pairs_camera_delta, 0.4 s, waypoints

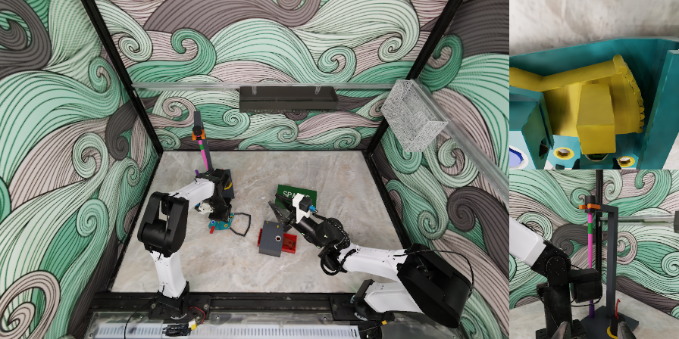R 66 99 707, -76 -62 19, 62 -60 50, 33. L -117 208 932, 22 66 72, 24 -75 62, 18. Camera 879, 0 -64 -77

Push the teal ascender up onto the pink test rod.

R: position x=+0 y=+0 z=+0 rotation rx=+0.0 ry=+0.2 rz=+0.2 grip=+1 | L: position x=-5 y=-42 z=-42 rotation rx=+4.3 ry=-1.7 rz=+3.8 grip=-13
